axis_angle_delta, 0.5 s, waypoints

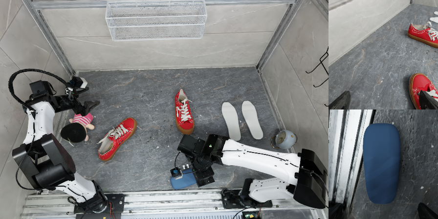R 98 -92 99, -5 11 -99, 95 30 -2, 93. L 398 338 224, 59 -67 -44, -78 -62 -8, 88. Camera -102 36 900, 53 -1 -85, -3 -100 -1

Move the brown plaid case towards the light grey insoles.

right position: 0.2 1.9 -0.6; rotation: 0.98 -0.21 0.01 4.7; gripper: 9.3
left position: 0.0 0.0 0.0; rotation: 0.01 0.98 0.19 0.1; gripper: 8.9
